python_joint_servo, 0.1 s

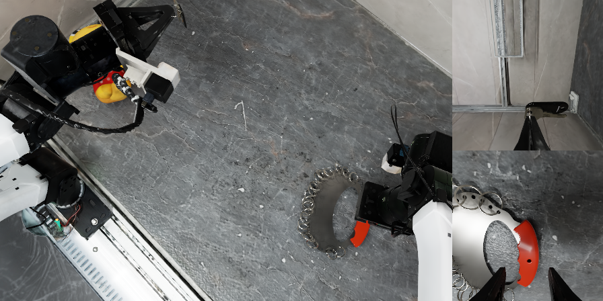R joints 22 124 98 -63 0 -6, 389 -153 46, 1 0 -100, 46 -89 0, 46. L joints 10 45 23 22 20 90, 323 305 269, 99 -17 -2, -2 0 -100, 2. Camera 145 -2 750, 19 18 -97, 70 -71 0
right.servo_j([0.377, 2.162, 1.707, -1.106, 0.000, -0.102])
right.gripper.move(0.046)
left.servo_j([0.182, 0.787, 0.396, 0.385, 0.348, 1.577])
left.gripper.move(0.002)

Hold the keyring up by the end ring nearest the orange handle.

right.servo_j([0.369, 2.204, 1.684, -1.062, -0.006, -0.109])
right.gripper.move(0.045)
left.gripper.move(0.000)
